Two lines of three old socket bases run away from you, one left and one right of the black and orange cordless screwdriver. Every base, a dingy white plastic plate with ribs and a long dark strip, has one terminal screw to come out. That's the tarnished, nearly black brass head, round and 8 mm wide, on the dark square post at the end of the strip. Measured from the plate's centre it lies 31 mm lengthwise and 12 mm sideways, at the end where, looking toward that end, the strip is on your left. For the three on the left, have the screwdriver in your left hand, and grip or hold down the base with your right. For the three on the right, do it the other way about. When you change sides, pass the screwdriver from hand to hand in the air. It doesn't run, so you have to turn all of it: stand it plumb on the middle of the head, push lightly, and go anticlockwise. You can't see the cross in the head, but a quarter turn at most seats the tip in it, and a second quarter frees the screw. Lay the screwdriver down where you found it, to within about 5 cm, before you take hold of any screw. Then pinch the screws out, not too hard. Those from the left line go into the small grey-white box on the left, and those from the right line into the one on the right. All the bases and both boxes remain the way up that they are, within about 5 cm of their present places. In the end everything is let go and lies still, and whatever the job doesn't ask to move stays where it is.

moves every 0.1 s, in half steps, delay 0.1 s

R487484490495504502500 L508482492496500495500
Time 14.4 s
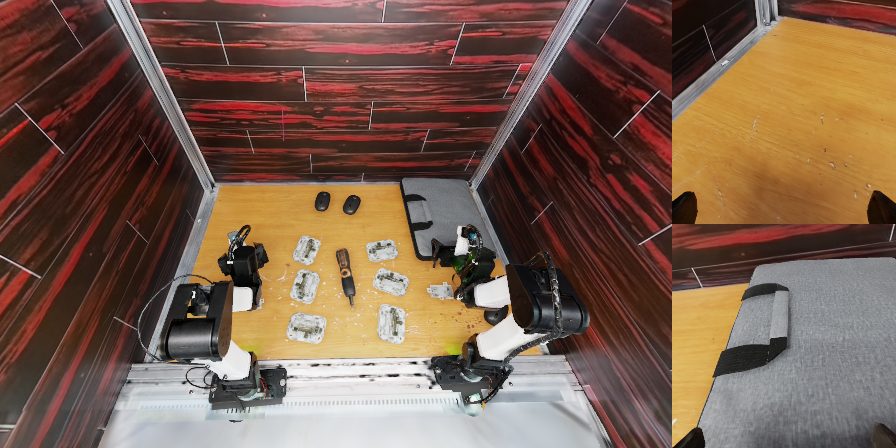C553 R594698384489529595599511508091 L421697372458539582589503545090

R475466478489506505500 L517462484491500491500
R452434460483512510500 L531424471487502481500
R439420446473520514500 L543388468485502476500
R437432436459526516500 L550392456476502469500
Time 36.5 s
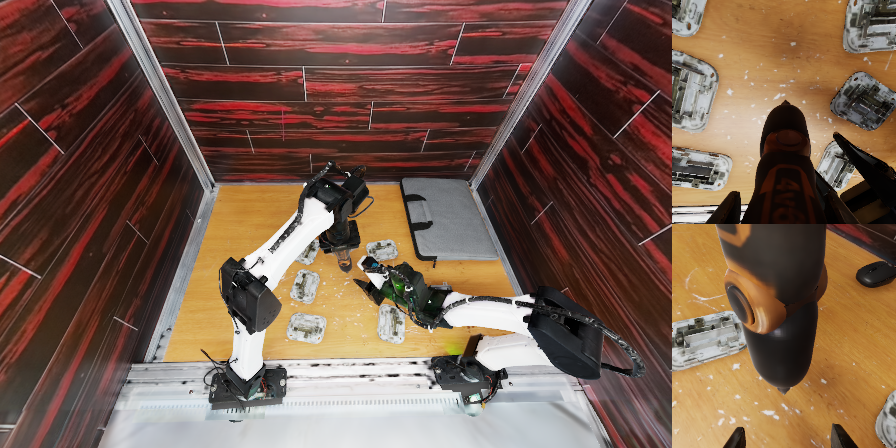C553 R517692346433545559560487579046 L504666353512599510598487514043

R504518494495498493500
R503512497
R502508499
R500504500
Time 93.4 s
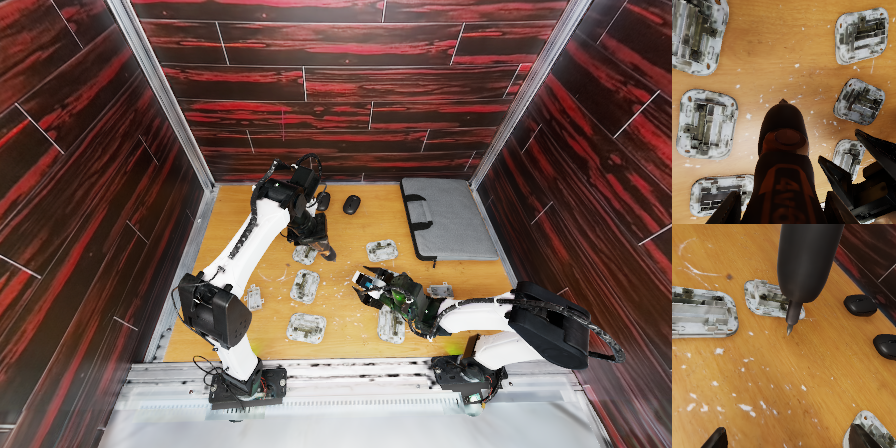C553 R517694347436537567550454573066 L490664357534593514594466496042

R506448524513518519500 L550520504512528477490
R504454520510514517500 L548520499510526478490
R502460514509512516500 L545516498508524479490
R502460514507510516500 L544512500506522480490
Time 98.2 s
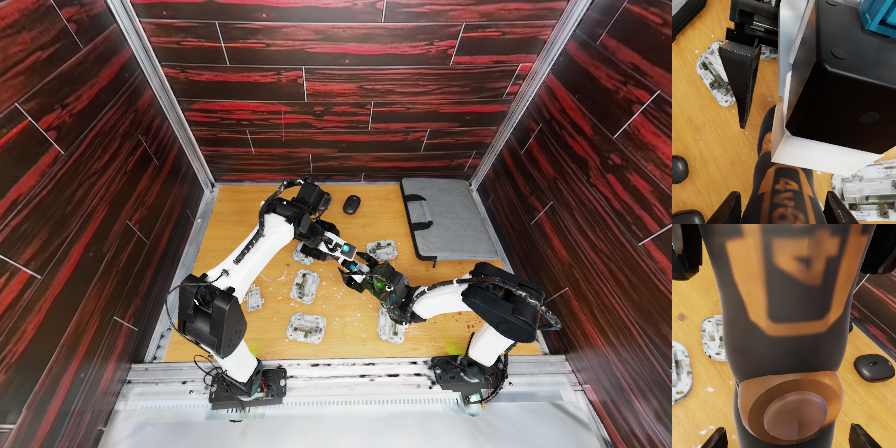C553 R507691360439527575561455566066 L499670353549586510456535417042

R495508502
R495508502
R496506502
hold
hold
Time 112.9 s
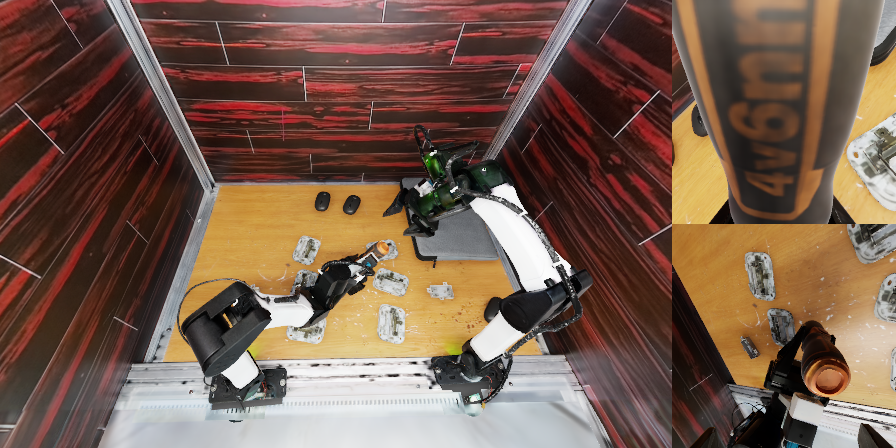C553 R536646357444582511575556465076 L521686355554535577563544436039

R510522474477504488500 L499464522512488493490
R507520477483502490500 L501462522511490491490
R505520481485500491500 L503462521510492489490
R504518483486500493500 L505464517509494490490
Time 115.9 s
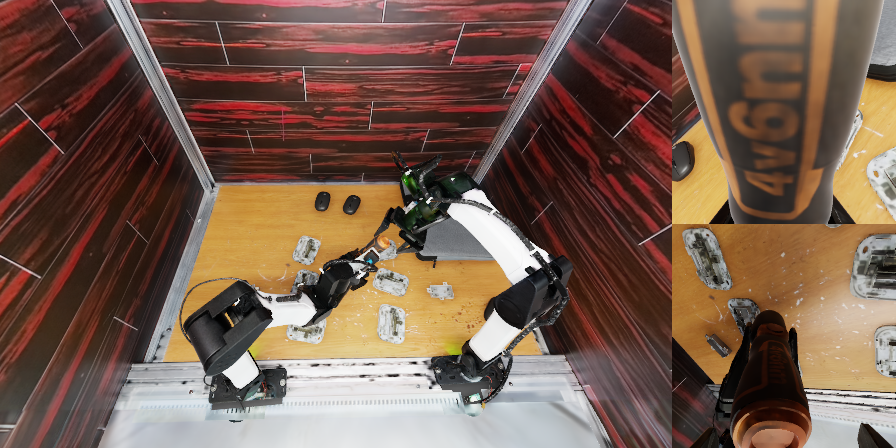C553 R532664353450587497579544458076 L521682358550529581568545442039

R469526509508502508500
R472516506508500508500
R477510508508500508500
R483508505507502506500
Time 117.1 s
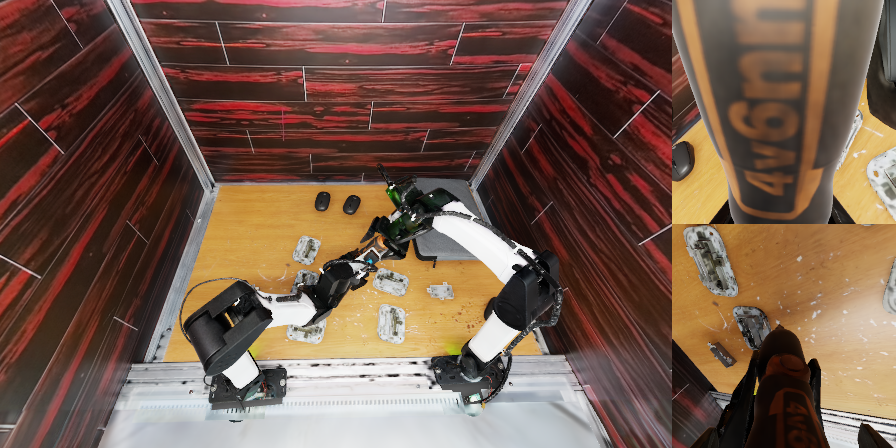C553 R524673354447585500577548459076 L521682358550529581568545442039

hold
hold
hold
R502500499502500499460
R502502499502500499460
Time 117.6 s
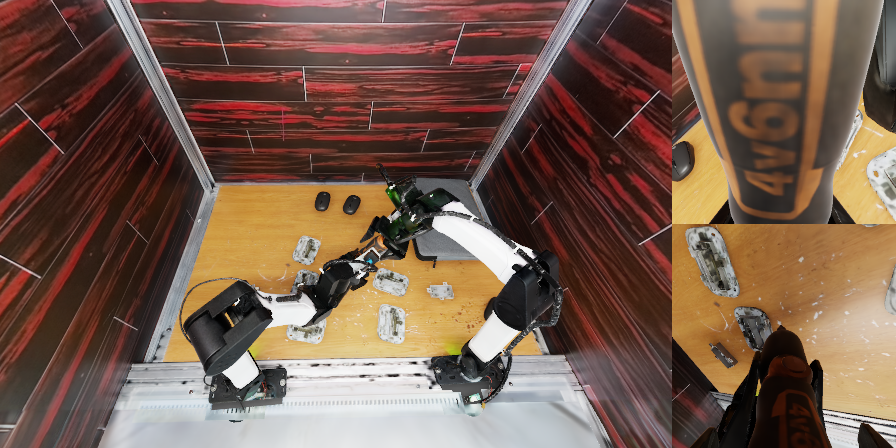C553 R524673354447585500577549459056 L521682358550529581568545442039

R502500499502500499460
R502500499502500499460
R502500499502500499460
R502498499500500500460
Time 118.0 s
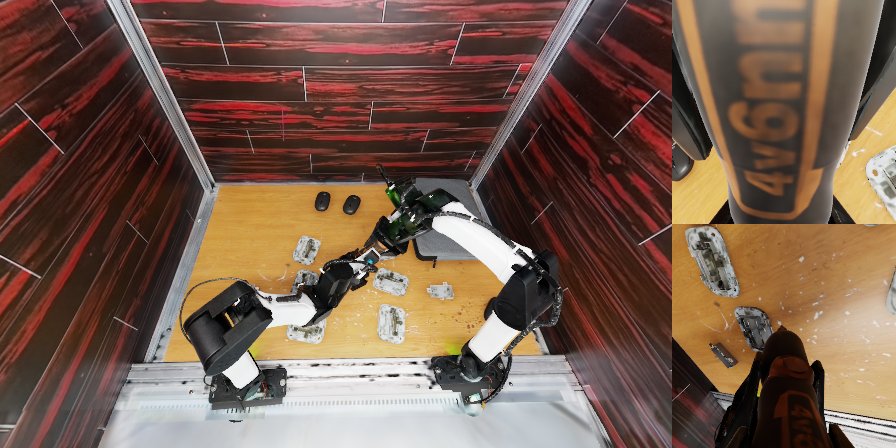C553 R524673354446584500577549459043 L521682357550530581567545442039

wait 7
L499498503501500497527
L499498503501500497527
L498498501502500499524
R495490502 L496524495492500508500
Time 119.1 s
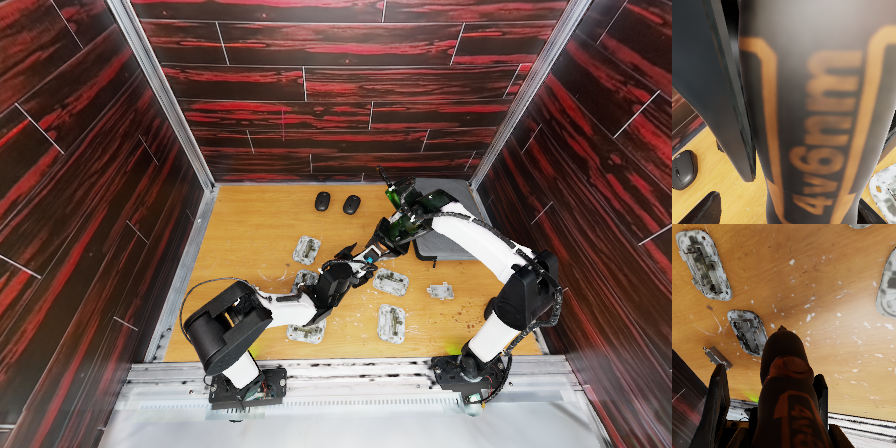C553 R525674353449586499578546458043 L522678358552524582570544443065

R493490503502498505490 L494526496493500510500
R493490503502498505490 L494526496493500510500
R493490503 L494526496493500510500
R493490503 L485522480492500508500
R493490503503500503490 L477518467491500509500
R490488502504502498490 L461516447487500506500
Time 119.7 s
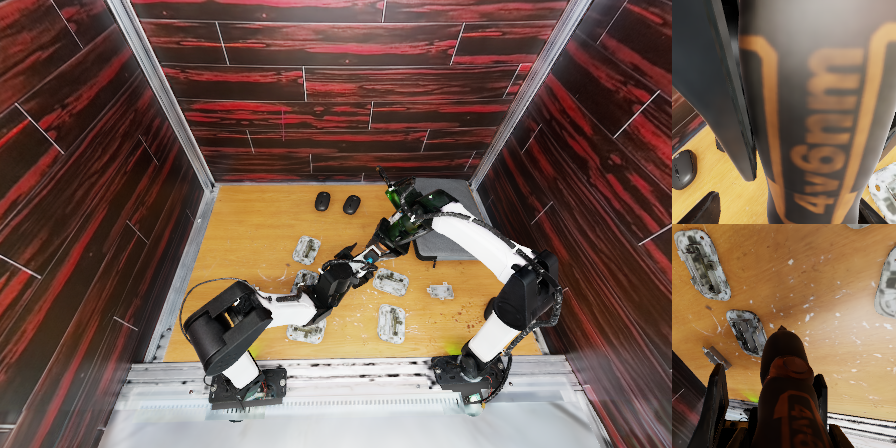C553 R525674353449586499578546458043 L521679357552526582569544443065

R490486502503506492490 L453514433486502502500
R487480501504510483490 L455532439476502500493
R490480502504516474490 L460550450470502500493
R493488503504522463490 L468570462462504499482
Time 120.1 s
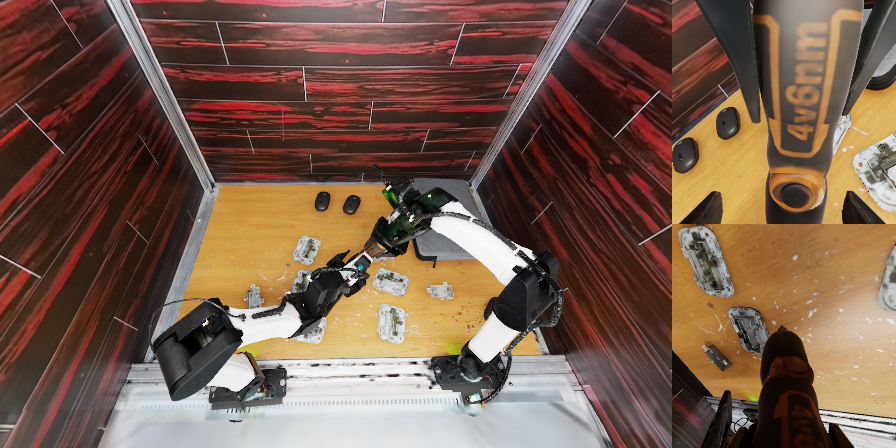C553 R522670352452588502580544459043 L515676349553527580571538441059

R499498503501526458490 L472580466458506499486
R509508505499524463490 L481570471465506500493
R516508506500524465490 L481560476469506498500
R518508507501522467490 L483552477472506497500
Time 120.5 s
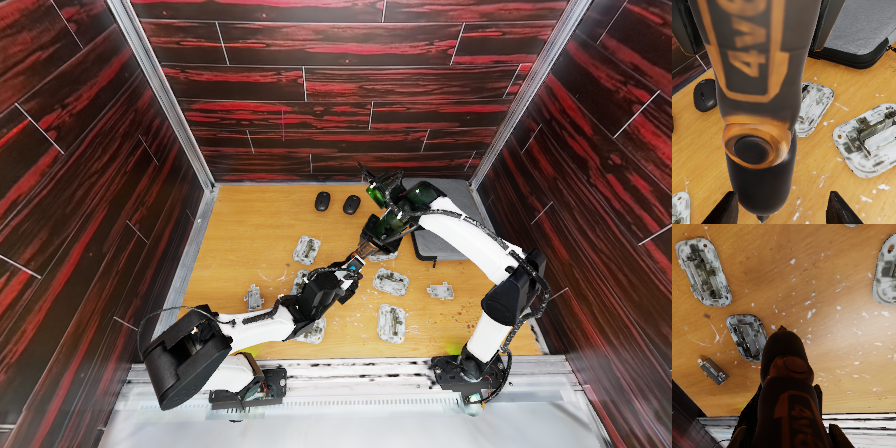C553 R520669351465593505582534454043 L513683346555537575571527435045

R514504507502520469490 L483548477473506499500
R510504507502518471490 L486546478476506500500
R513508505502516475490 L487540480480506500500
R516508506502516475490 L485542480480504500500
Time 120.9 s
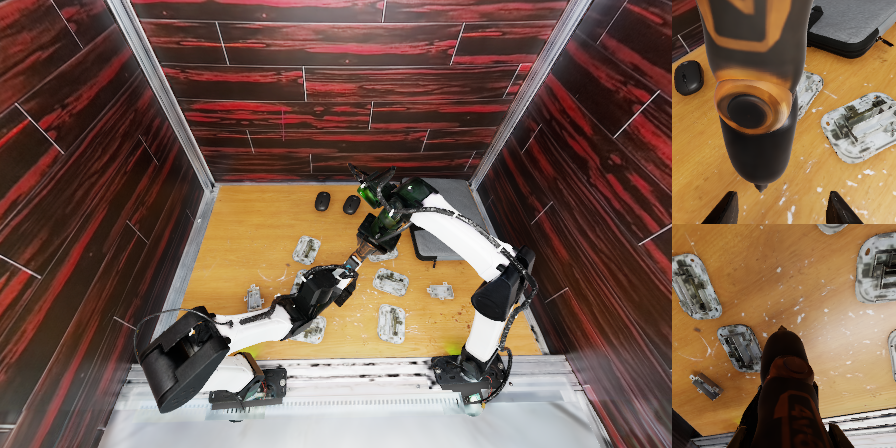C553 R519667351473596507582526450043 L511686345557542571571519432045

R516508506501516473490 L484542479478504501500
R514506507504516474490 L485540480480504500500
R512508508504512479490 L487534481484504503500
R518512505503510481490 L488530483488504503500
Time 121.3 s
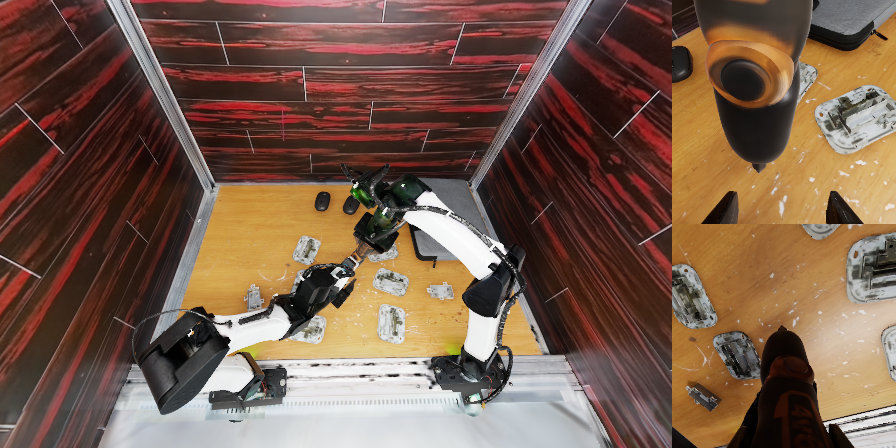C553 R519667351479598508582522447043 L510688344558545568571513430045

R518512507502508484490 L491526484491504504500
R517512510502508486490 L490524487493502503500
R514512511503508488490 L490524487493502503500
R511510510504506489490 L488524488493502505500
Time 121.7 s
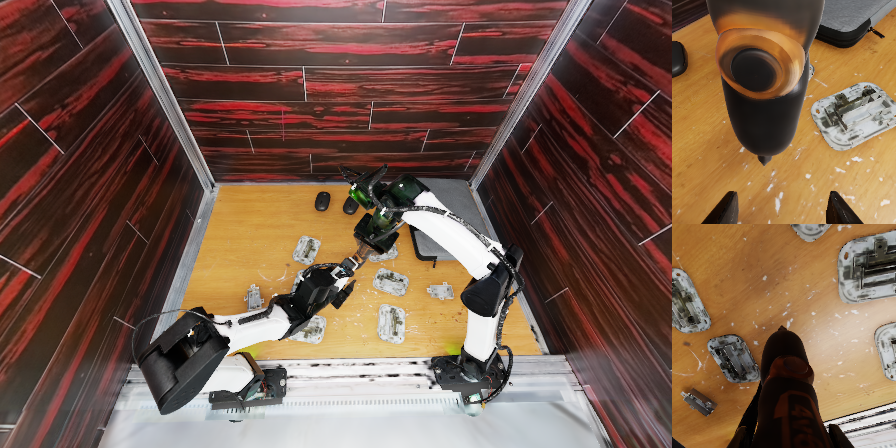C553 R520667351483598508581518445043 L510689343559546566570512430045

R508506508503504492490 L491518491495502504500
R506502504 L495510493
R503498501 L498506496
hold
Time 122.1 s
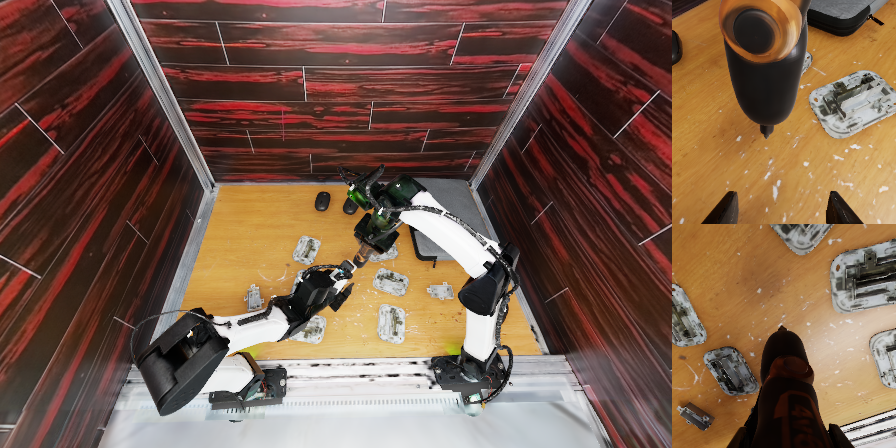C553 R521668352487599509581516444043 L509691342559548565569511429045

hold
hold
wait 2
R505502487 L513508490496514502500
R511502475497502499490 L528514479495530502500
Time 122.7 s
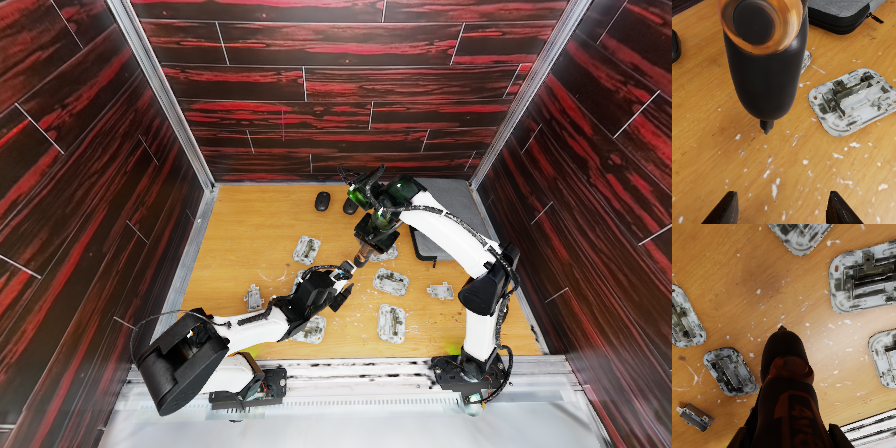C553 R521668352487599510581516444043 L509691342560548564569511428045

R525504452496504495490 L539520470493542503500
R538496433496508495490 L547524464492550506500
R548484420497510497490 L550522465493550503500
R552478416497512499490 L552512468495548502500
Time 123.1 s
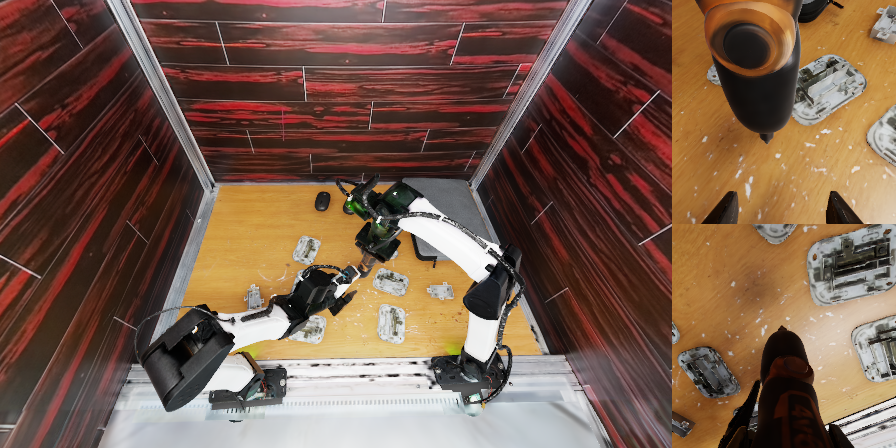C553 R525671343492600505581509442043 L513696337570553549553508415045

R549482424497512499490 L546504475497542499500
R551492423496512495490 L544504476497540499500
R553498422493514494490 L544506476496540500500
R552500425493514494490 L540508478496538502500
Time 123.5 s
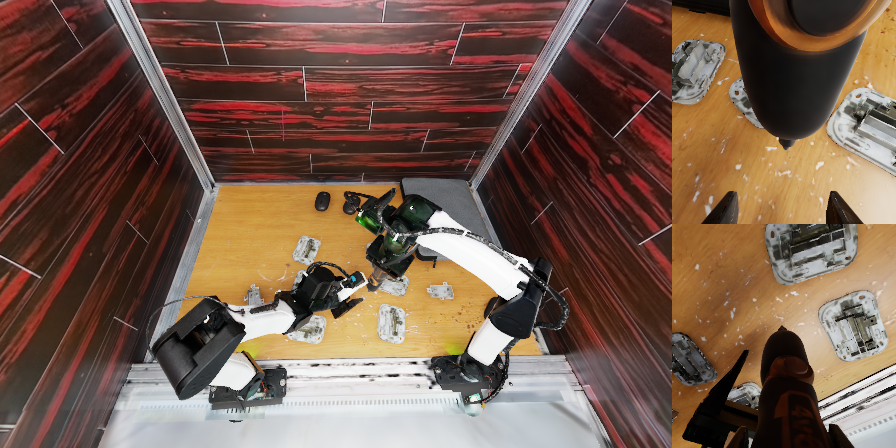C553 R531669332493600504579508439043 L519698333577554533536506407045

R553500422493514494490 L540508478496538502500
R555500417492514492490 L539510474496540500500
R554502419491512491490 L537512475494538501500
R557502420489514490490 L540514471494542501500
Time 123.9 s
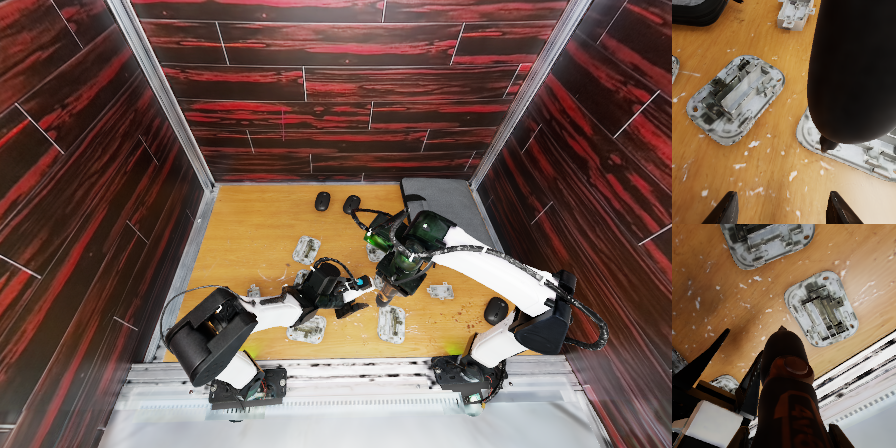C553 R536669320495600502576505435043 L524699329581556518519503402045

R555504427490514491490 L541514469494544501500
R547504442490512491490 L534512474494538501500
R542504451490510491490 L531520471494536501500
R534506459492510492490 L528526470495534502500
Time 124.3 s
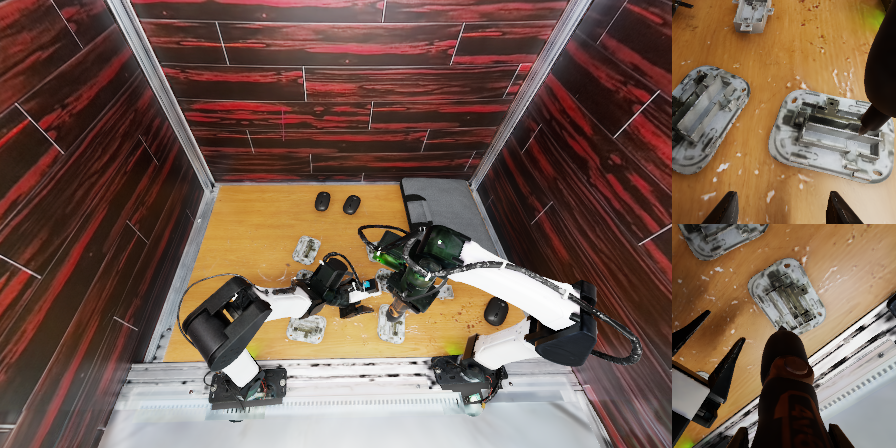C553 R541668312497600500573503432043 L528701327583556503502501400045

R533508461492508492490 L527528473495532502500
R528512468492504492490 L523526479496528500500
R523514477492504492490 L518522481496522500500
R519518483492502492490 L517520484497520499500
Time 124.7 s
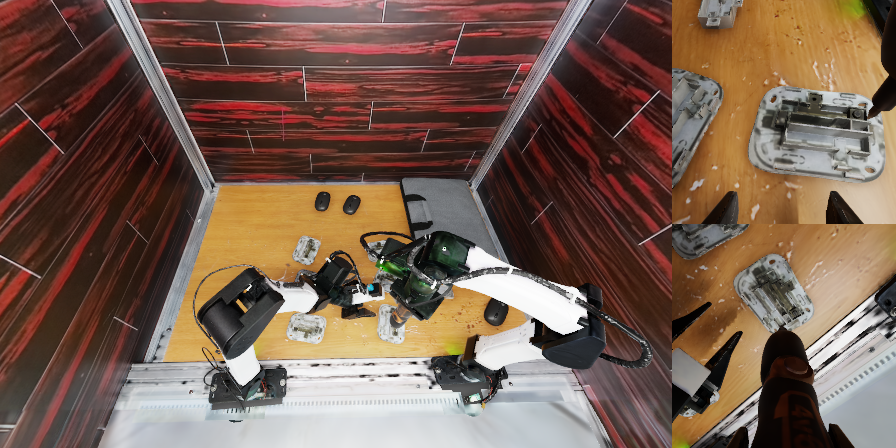C553 R542669309498600499572501431043 L530706325582557493492499400045

R517518484495500493490 L515520485496518500500
R514518487495500493490 L516518486497516499500
R512518488495500493490 L516518486496516500500
R513518490495500493490 L516516486496514500500
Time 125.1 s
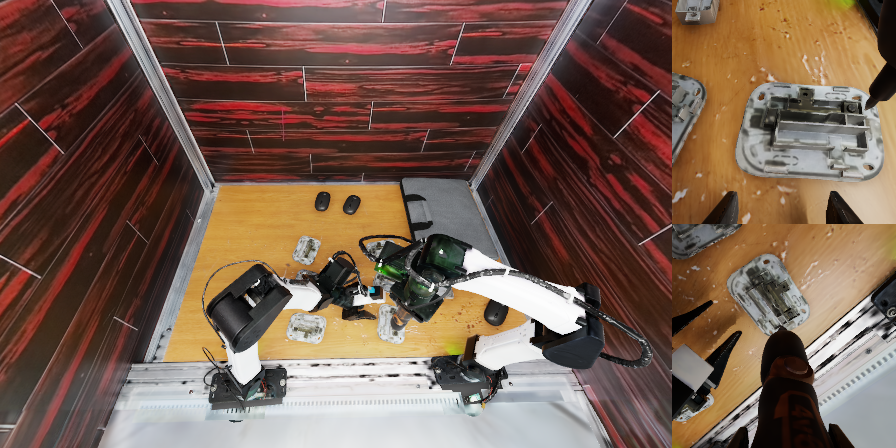C553 R543671308499600499572500431043 L531708324581558488487498401045

R515516489495500493490 L515512489497512499500
R515514489495500493490 L513508490497510499500
R515512489495500493490 L510506489497508497500
R515510489495500493490 L510504489495508498500
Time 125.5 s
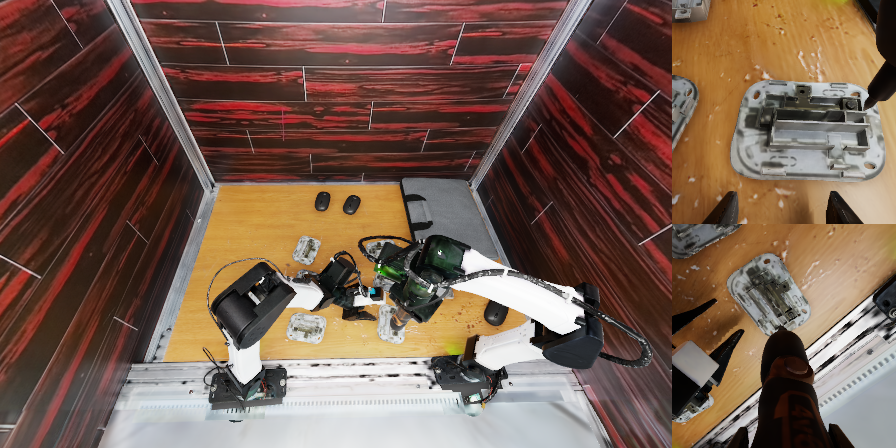C553 R542671308499600499572500431043 L531709324581558487485499401045

R517510488495500493490 L511504491496508500500
R515508489496500495490 L511506491496506500500
R511504491 L509506491497506499500
R508500494 L503504492
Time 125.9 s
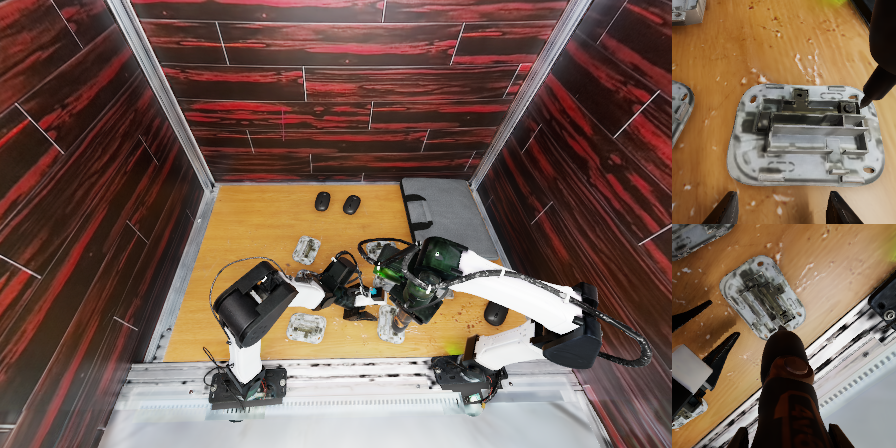C553 R544673308502600498572497431043 L532710323580557484482497402045

R507496495
R505496496
R505498496
hold
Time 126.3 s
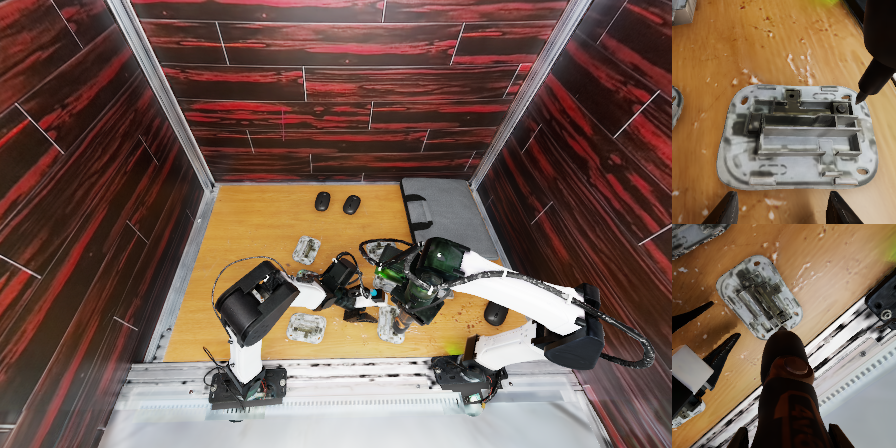C553 R544673307501600497572497431043 L532710322581557482481497402045

hold
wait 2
R502504504501500497490 L515500504500504500500
R502508505503500497490 L528500503500508500500
R502506505 L528502503500508500500
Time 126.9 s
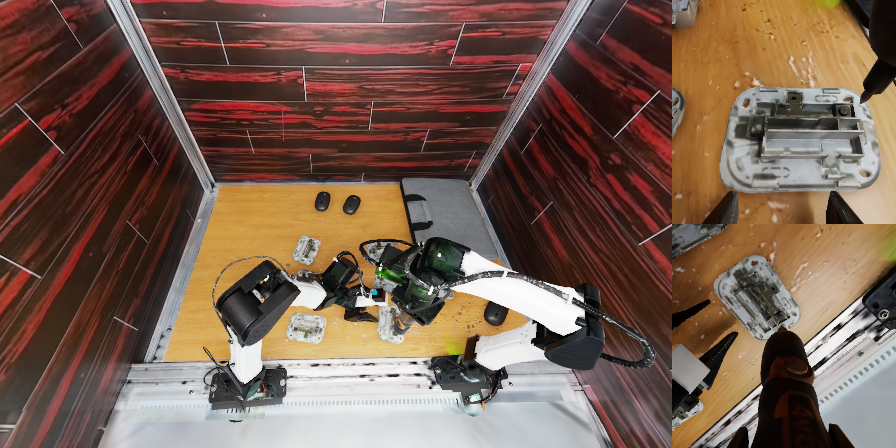C553 R545673307502600497572496431043 L535709324581556482480498402045

R501508506 L522504495499510503500
R499506507 L514508492497510503500
R499508507505498498490 L515508494497508503500
R497506508506498499490 L515508494497508503500
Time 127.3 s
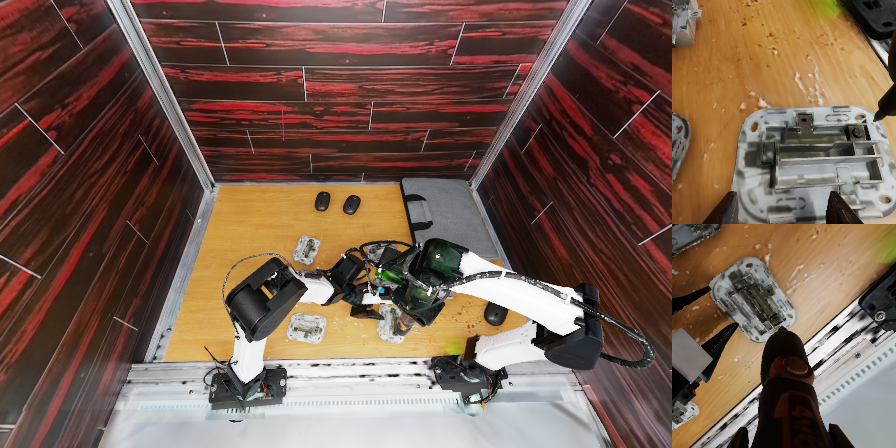C553 R545674306503600496572495431043 L539709324580556479475499403045

R495504509506498499490 L509508491497506503500
R494502511507500501490 L503512492497504503500
R496502511507500501490 L499518492
R496502511 L497522493
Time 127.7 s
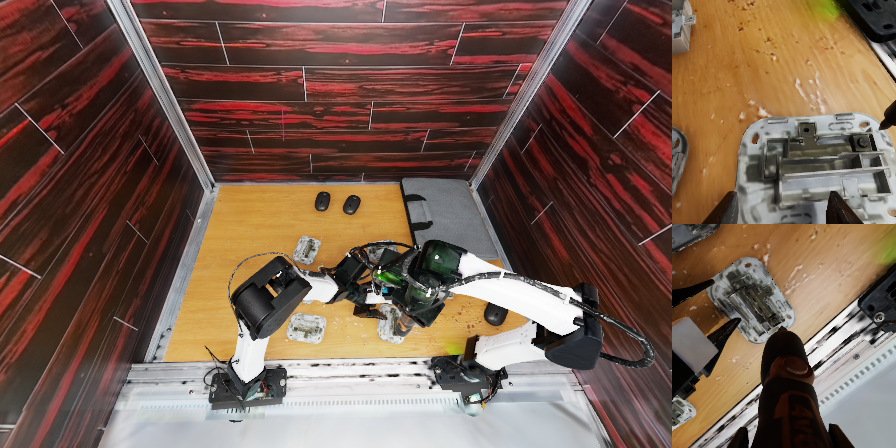C553 R545674306503600497573495431043 L540710324579556477473498404045

R497502508 L497518493
R496500506 L498510495
R497500503 L500504496
L500504496
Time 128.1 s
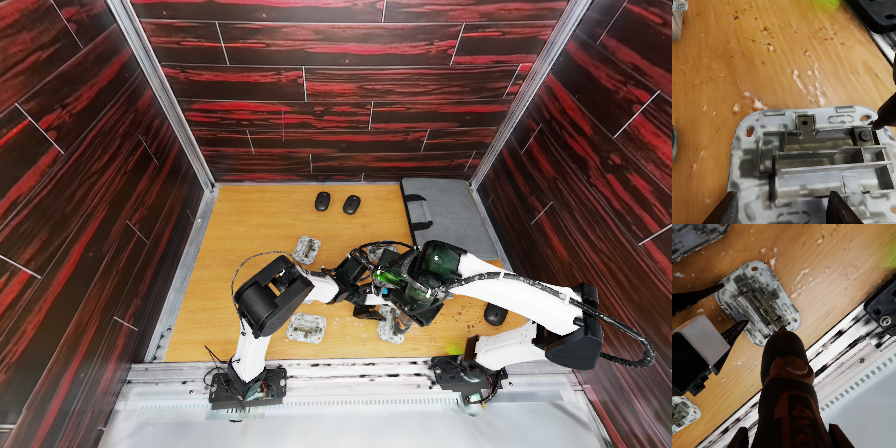C553 R545675307503600499573497431043 L540712324579557476473497404045

L498504496
L498504496
L498504496
L498504495
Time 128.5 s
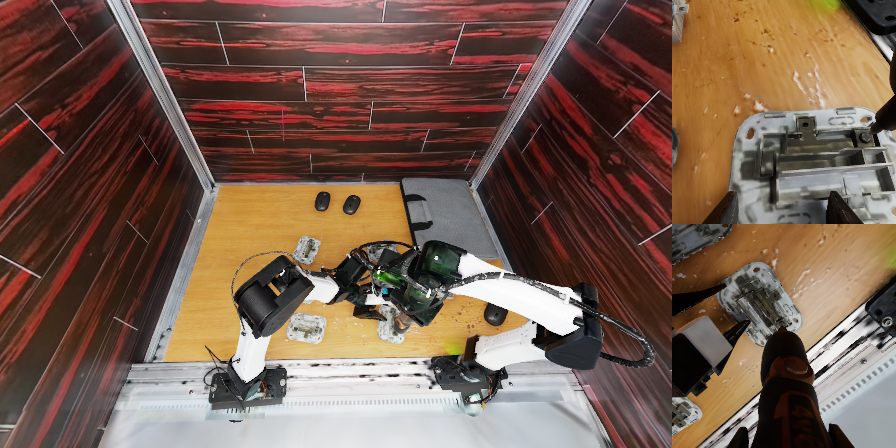C553 R545675307503600499573497431043 L540712324579557477473498404045

L498504495
L497504497
L497504497
L497502499
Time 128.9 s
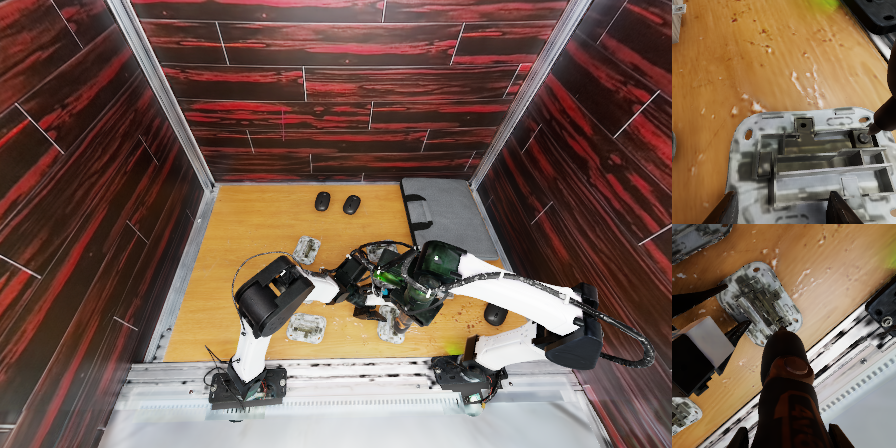C553 R545675307503600499573497431043 L540712323579557476473498404045

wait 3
L495508498497500503500
R500502500 L490516498496498506500
L484526494494498511500
R500504500500498500490 L480532494493496514500
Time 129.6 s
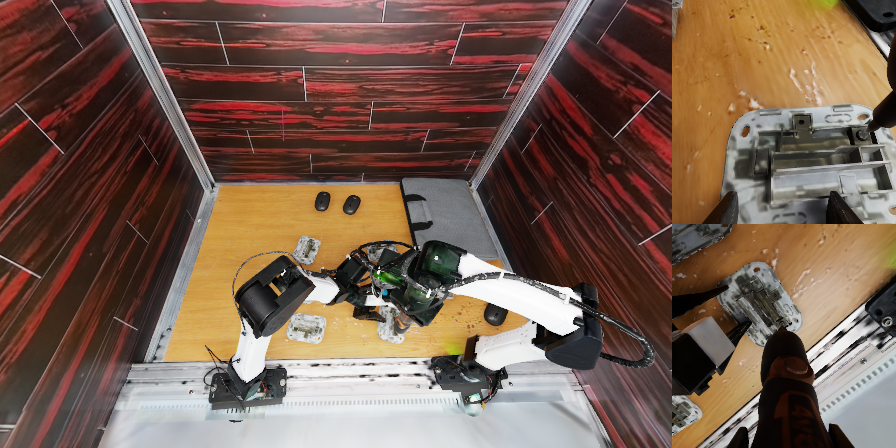C553 R545675307503600499573497431043 L540713323578557476473496404045

R500504500 L480532494494496516500
R499504498 L475536493493494518500
L473542492491494519500
R499504498 L470546491490494522500
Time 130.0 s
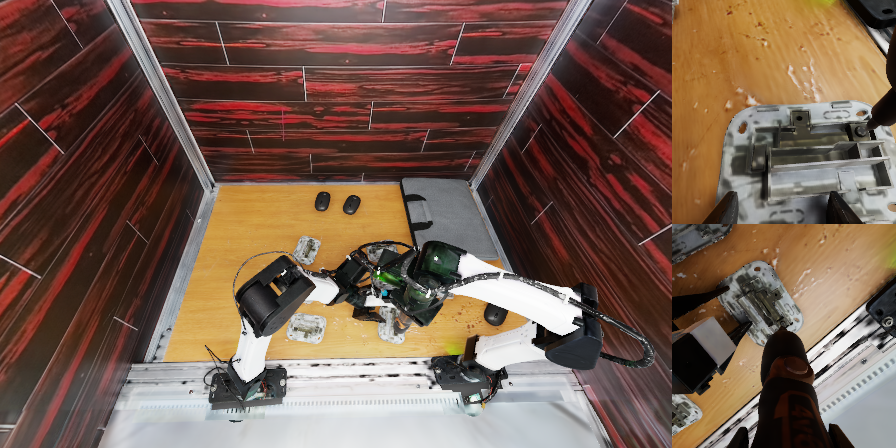C553 R544675307503600499573497432043 L540713323578557476473497404045

L467550489491494524500
L464556488490492526500
L461560486489492529500
L461558486488492527500
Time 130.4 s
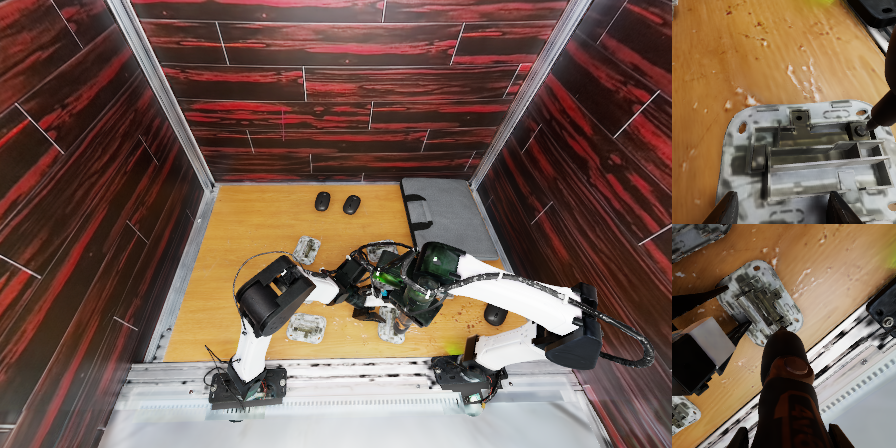C553 R544675307503600499573497432043 L540713323578557476472497404045

L462558488488492527500
L462558488488492527500
L462558488488492527500
L464558488488492527500
L464558488488492527500
L464556488488492527500
L462556488488492527500
R500500500501498497490 L462558488488492527500
L462558488488492527500
L463556486488492527500
L464556488488492527500
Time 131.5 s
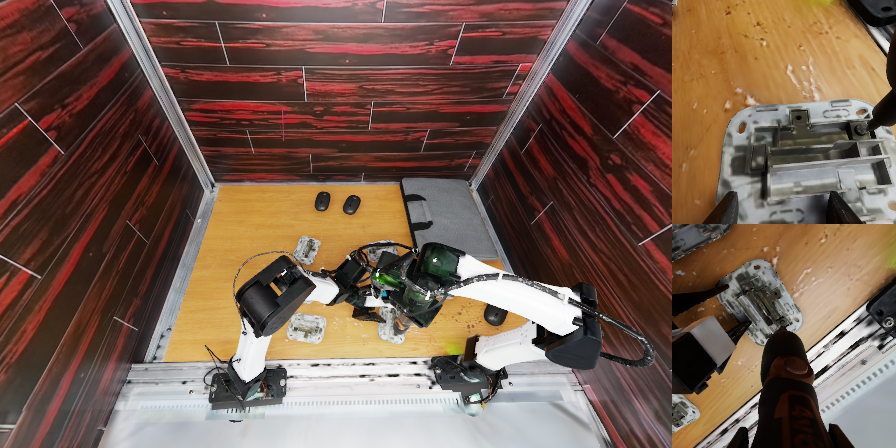C553 R544675307503600500574497432043 L540713323578557476472498404045

L464556488488490527500
L462556488488490527500
L462558488488490527500
L462558488488490527500
